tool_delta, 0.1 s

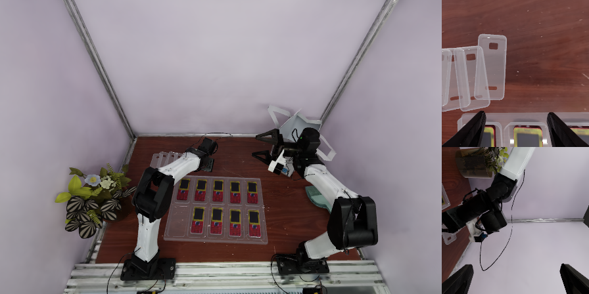R 159 560 482, -100 1 8, -1 -100 2, 94. L -76 812 572, -7 86 51, 98 15 -12, 68. Camera 903, 2 76 65, 100 -3 0

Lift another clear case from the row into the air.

R500500500500500500499 L536471506500507500501
